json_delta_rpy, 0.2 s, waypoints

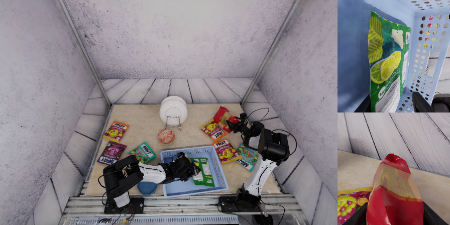R 498 -386 97, 89 42 -15, 43 -90 1, 63. L 157 -86 50, 21 -76 -61, 13 -60 79, 48. Camera -125 68 900, 66 0 -75, -1 -100 -1

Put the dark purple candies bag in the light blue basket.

{"right": {"position": {"x": -14.2, "y": 18.4, "z": 61.6}, "rotation": {"roll": 13.0, "pitch": 7.5, "yaw": 2.5}, "grip": 0.25}, "left": {"position": {"x": -4.8, "y": 24.2, "z": -8.8}, "rotation": {"roll": 0.7, "pitch": 1.9, "yaw": 0.5}, "grip": 0.65}}
